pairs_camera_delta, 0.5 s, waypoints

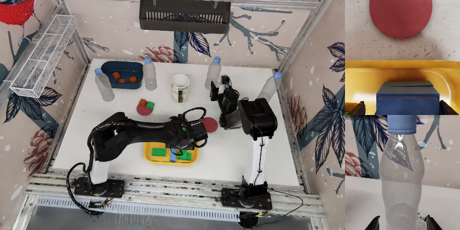R 229 -163 1085, -14 -81 57, 99 -12 8, 48. L 33 123 975, -1 15 99, 100 6 0, 75. Camera 946, 1 -53 -85

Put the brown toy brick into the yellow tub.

R: position x=+0 y=+0 z=+0 rotation rx=+0.1 ry=+0.0 rz=+0.0 grip=+1 | L: position x=-26 y=-67 z=-42 rotation rx=-0.9 ry=-3.5 rz=-10.4 grip=+1
